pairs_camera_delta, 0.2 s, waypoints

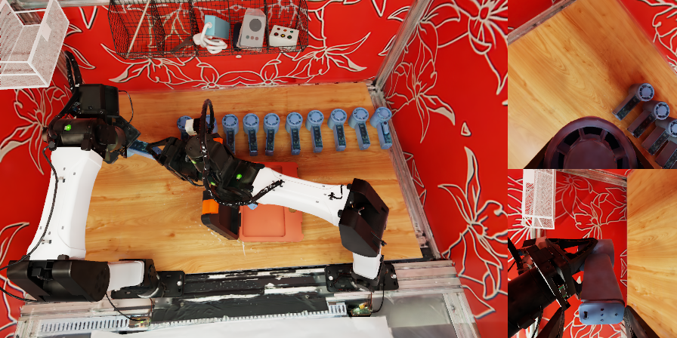R -232 -38 702, -88 -26 40, 27 41 87, 53. L -345 -72 749, -26 -4 97, 63 -76 14, 58. Camera 888, 0 -47 -88

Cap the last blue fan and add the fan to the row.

R: position x=+6 y=+5 z=+2 rotation rx=-0.2 ry=+0.9 rz=+0.1 grip=+1 | L: rotation rx=-0.5 ry=+1.3 rz=+0.3 grip=-40
